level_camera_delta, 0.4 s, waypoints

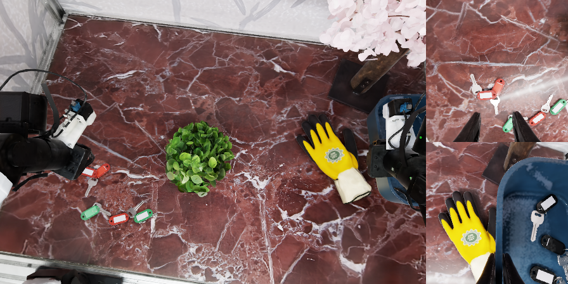R 364 609 183, 11 81 57, 99 -15 3, 5. L -288 637 169, 12 96 25, 91 0 -42, 34. Camera 766, 1 95 30, 100 -1 0

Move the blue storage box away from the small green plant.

R567530527498515499495 L500500500500500500501
